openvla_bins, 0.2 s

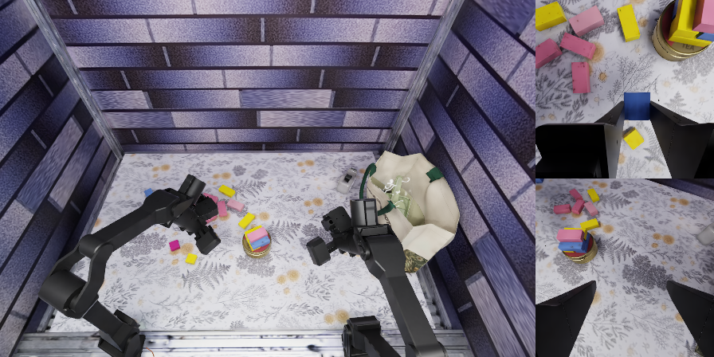R 166 162 793, -33 8 94, 86 -38 33, 82. L -193 169 886, 26 45 85, 60 61 -51, 25. Camera 888, 0 -64 -77

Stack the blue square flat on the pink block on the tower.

128 128 128 128 128 128 242 169 126 119 128 137 138 61
